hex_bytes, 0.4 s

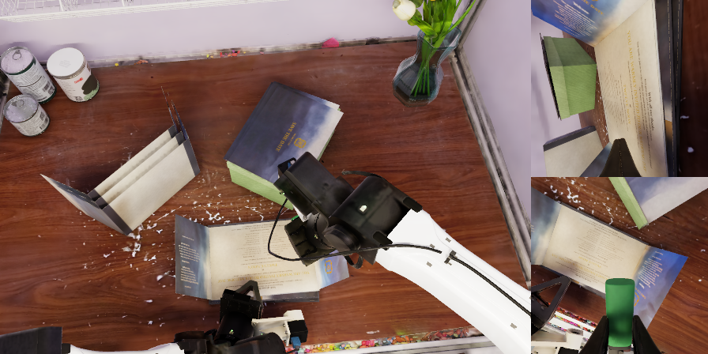R 60 690 227, -16 96 23, 87 3 49, 23. L -41 816 168, 22 54 81, -9 84 -54, 0. Camera 874, -2 90 43, 100 2 0

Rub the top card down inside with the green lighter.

8C96119097F57CC801FFF79E82583C6AB7DE84AFFF
